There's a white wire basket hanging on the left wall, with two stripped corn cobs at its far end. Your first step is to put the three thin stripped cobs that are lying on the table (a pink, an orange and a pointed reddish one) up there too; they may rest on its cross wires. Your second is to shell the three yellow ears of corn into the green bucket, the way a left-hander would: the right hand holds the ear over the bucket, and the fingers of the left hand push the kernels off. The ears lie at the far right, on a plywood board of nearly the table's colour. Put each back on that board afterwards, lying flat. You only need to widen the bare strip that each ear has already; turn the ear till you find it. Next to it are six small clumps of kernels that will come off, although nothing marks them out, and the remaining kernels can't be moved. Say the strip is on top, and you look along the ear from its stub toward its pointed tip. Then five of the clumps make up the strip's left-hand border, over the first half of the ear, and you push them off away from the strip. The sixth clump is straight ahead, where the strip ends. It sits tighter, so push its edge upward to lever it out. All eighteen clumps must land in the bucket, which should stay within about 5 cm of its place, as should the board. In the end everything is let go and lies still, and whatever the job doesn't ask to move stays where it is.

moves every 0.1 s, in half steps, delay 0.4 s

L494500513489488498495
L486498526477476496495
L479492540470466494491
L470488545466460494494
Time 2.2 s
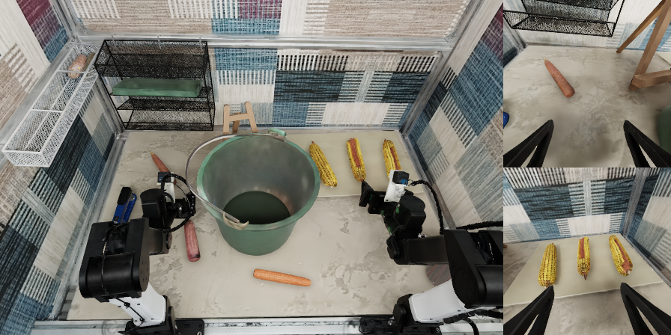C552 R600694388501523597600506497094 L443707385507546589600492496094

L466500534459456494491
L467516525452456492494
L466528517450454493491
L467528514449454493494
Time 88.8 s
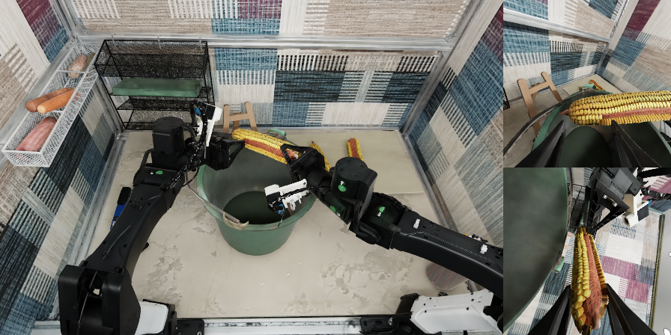C552 R521635368442510581473404493048 L491643385573524564568472432060

L503498509
L499502509503498501489
L495504508503498501489
L495504508503498501477
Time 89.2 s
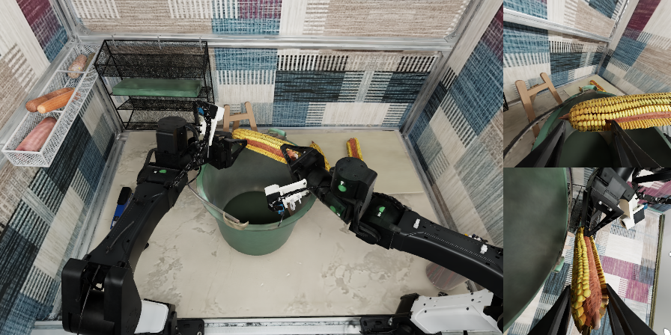C552 R521635368442510581473404493048 L492643386573523564568473432060

L498502505500498500482
L501502502500500500488
L501502502500500500489
L501502502500500500489
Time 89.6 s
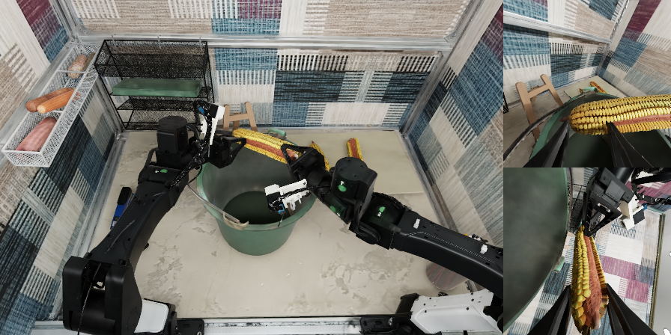C552 R521635368442510581473404493048 L492643387573523565568474432047

L497502499500512496490
L492500496501522491490
L490498489502536489490
L484494485503544486490
L482492481503548486490
R504492505 L481486477506548487490
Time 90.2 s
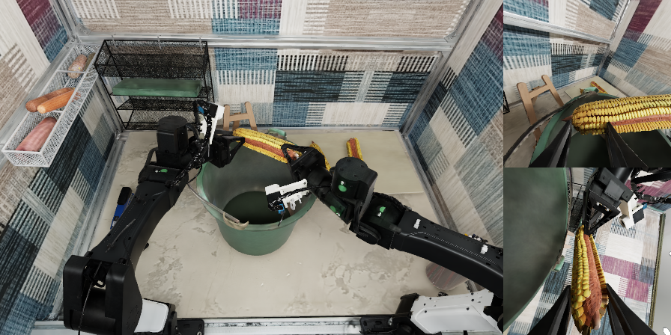C552 R521635368443511581473404493048 L492643387574522564567473431044

R507488506 L483482477508544488490
R509488507 L483482478509538490490
R510488509503504503490 L487482483511528494490
R512488508503506503490 L491482486511520496490
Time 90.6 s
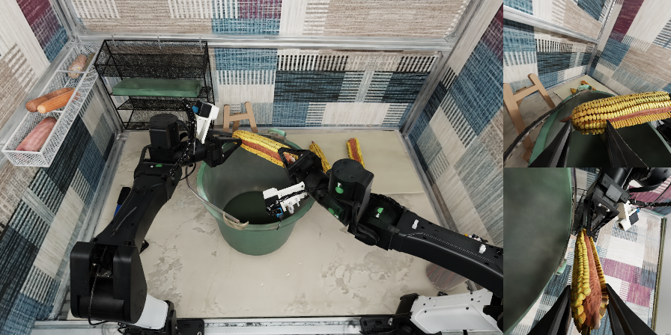C552 R519637367441513580471404494048 L491645387583518552555468423044

R512488508503506503490 L493482488510514498490
R512488508503506503490 L494482489510510498490
R512490508503506503490 L494484489510510498490
R512490508503506503490 L494484489510510498490
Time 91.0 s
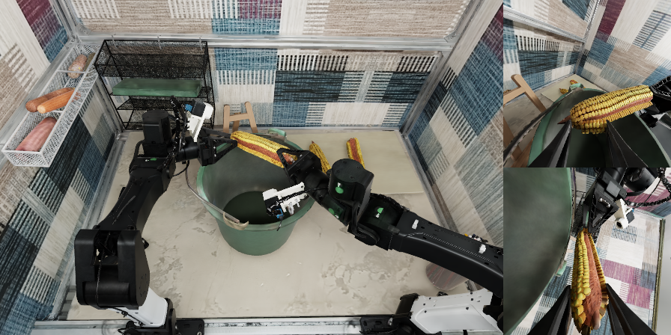C552 R519637366440513579471404494048 L489645386592513537539464415044

R511492507503506501490 L496486489508508499490
R512494508501506502490 L499490492506508500490
R512496508500508500490 L500494494504504500522
R512498508500508500490 L502498493503500501522
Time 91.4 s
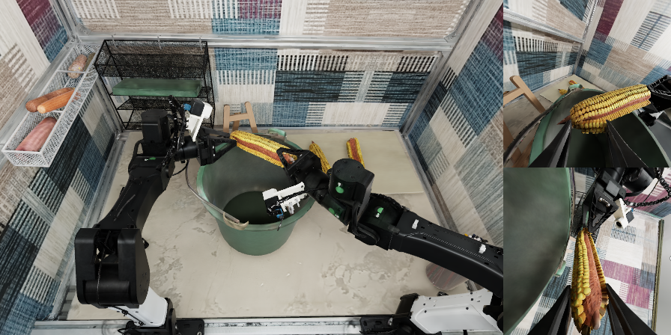C552 R519637366439512578472404493048 L489644386593512536537464414044

R508502505 L497498491500490504519
R482512485497492497490 L490498491494478507505
R466518476495482493490 L488500490493468509494
R466520476495482493490 L486504490491460510492
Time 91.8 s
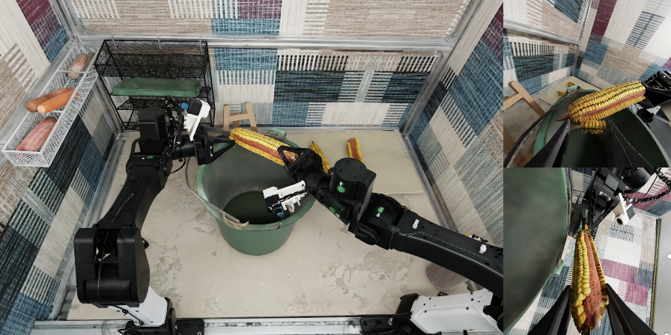C552 R521635368442510581473404492048 L488642384594510532534468411057

R472520483495484493490 L510506486487454516475
R481520490495490493490 L537508478484450519480
R490518495496494495490 L539510484482456515490
R494514500496498495490 L536514482481452518479
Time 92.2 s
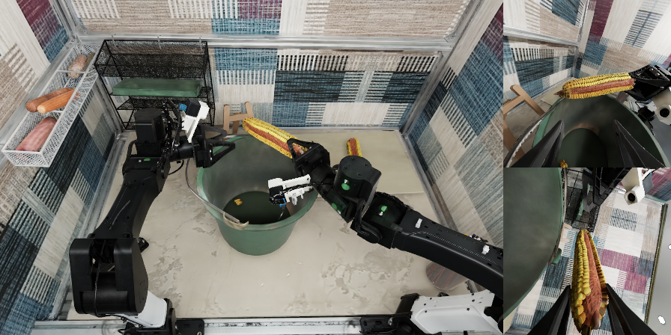C552 R524633370447507585475404492048 L487639381593510536537473411063

R496510501 L528520490477446519479
R497508503 L520526497475448518489
R497504503 L516516492478450517480
L504504499484450514480
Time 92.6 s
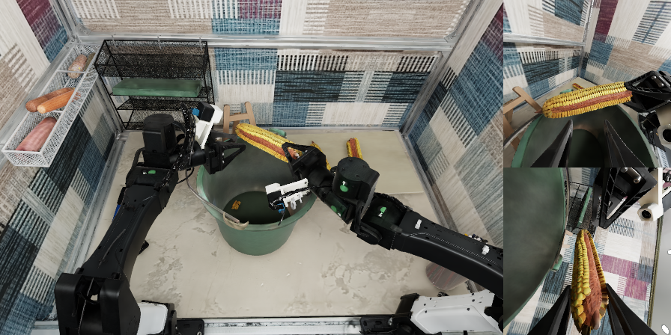C552 R521634368443509581474404492048 L495635374587515546549478416036

L500496500487452511494
R503494501 L499494498491458510500
R503494501 L492494501492460507500
R503494501 L485496506493464505500
